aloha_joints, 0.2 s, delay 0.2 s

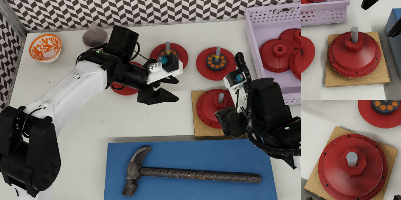R joints 26 81 51 -16 -1 -1, 347 -129 128, 60 31 -74, 46 -89 0, 76. L joints -21 116 92 -39 49 55, 393 22 149, 1 -81 -58, -100 -2 1, 51. Camera -3 -6 847, 46 11 -88, 6 -99 -10
[-0.369, 2.019, 1.605, -0.678, 0.852, 0.969, 0.54, 0.461, 1.420, 0.885, -0.279, -0.014, -0.009, 0.80]

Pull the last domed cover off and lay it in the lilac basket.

[-0.369, 2.019, 1.605, -0.678, 0.852, 0.969, 0.54, 0.459, 1.562, 0.920, -0.147, -0.010, -0.012, 0.81]
